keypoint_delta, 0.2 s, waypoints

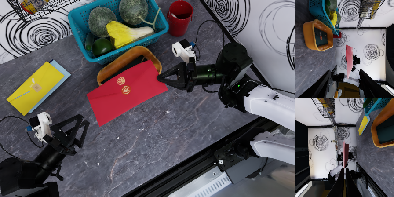R 41 496 214, -100 6 -6, 6 100 -3, 3. L -186 534 94, 59 7 81, 4 -100 5, 69. Camera 743, 0 96 30, 100 0 0

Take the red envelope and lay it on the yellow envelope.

R498497502500500501498491502 L500500500500495500500504500
